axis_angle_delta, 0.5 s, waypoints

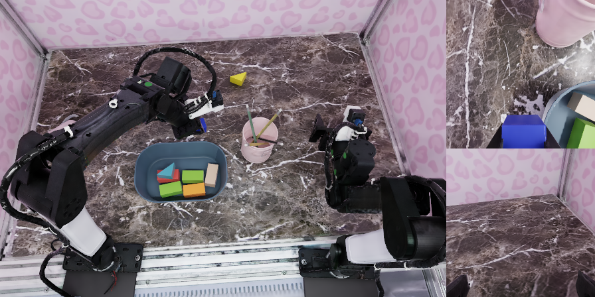R 369 -310 110, 98 -4 -21, -5 -100 -5, 94. L 337 70 113, 14 -44 -89, -94 -33 2, 30. Camera -47 -10 851, 40 1 -92, 3 -100 0

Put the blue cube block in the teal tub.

right position: 0.0 0.0 0.0
left position: -10.8 2.9 -0.6; rotation: 1.00 0.01 0.00 1.6; gripper: 1.3
